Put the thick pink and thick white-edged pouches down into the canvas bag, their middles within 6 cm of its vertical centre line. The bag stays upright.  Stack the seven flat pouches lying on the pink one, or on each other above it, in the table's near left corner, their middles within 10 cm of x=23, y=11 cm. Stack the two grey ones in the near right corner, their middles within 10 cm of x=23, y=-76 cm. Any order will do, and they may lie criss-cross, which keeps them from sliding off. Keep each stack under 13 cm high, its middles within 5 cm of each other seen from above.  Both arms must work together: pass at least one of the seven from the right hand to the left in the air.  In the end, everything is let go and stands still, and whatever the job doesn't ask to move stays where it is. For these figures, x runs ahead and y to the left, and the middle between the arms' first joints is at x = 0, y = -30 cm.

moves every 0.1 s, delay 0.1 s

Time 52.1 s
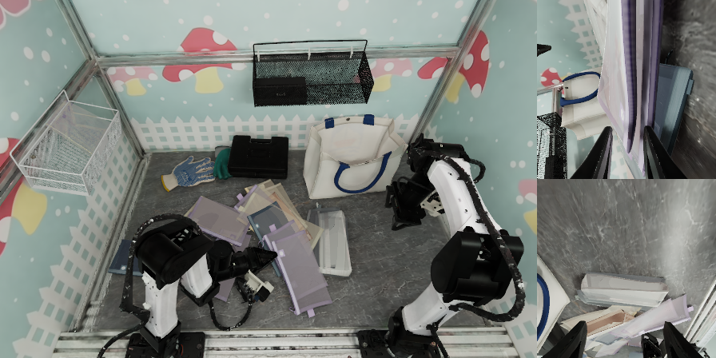C550 R588675360485599503496502400068 L507711349589526537470595505023

L509477507499499488489
L508479506500499490486
L506482505500500493492
L505480503500500495500
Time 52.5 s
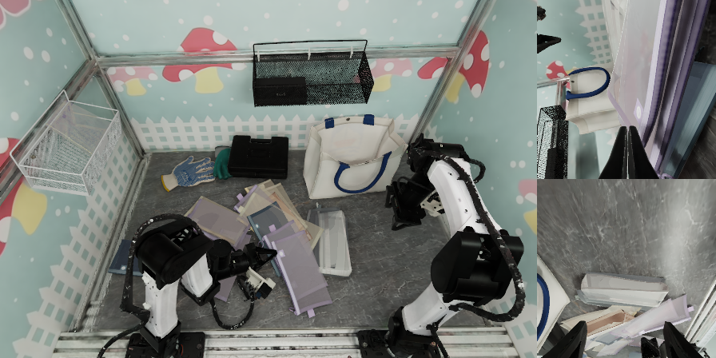C550 R588675360485599503496502400068 L508707350590521538476597503000

L504474503501500496500
L504465502501501497500
L503463502
L503477501
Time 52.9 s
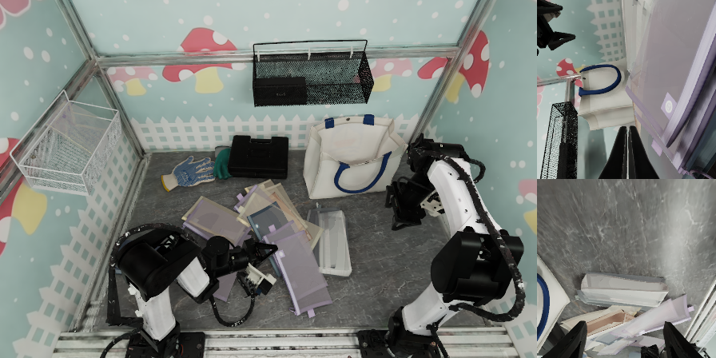C550 R588675360485599503496502400068 L509698350591516539480598506000

L503494500496501501500
L502509500494500503500
L502507500495500502500
L503503501497500500500
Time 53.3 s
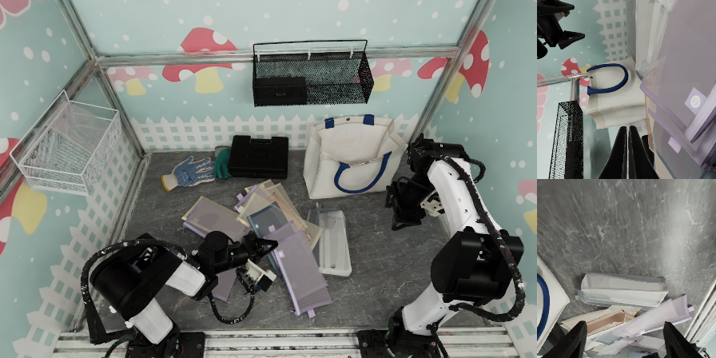C550 R588675360485599503496502400068 L509694350591517539480598505000

L503499502
L503497502
L503498502
L502499501
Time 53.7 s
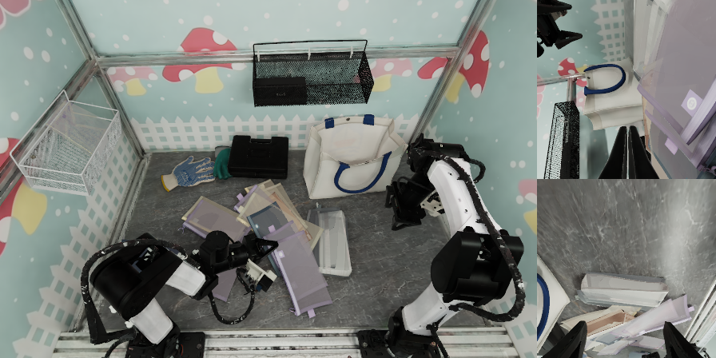C550 R588675360485599502496502400068 L509694350591518539480598503000

hold
hold
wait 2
L504500493500500501514
L508502484500501502509
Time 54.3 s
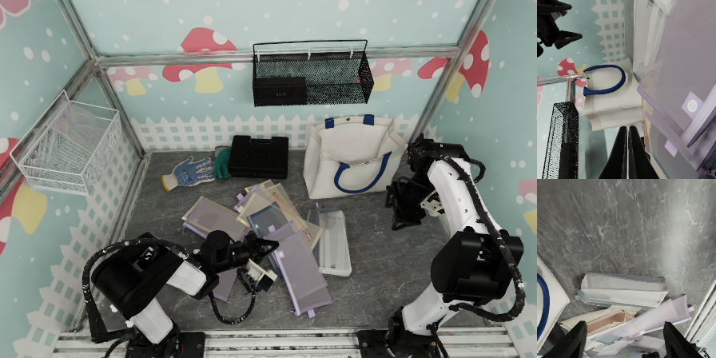C550 R588675360485599502496502400068 L510694350591518538480598503002

L512505472499501503521
L510507464498500505514
L507509464497499505509
L502510465497497506519
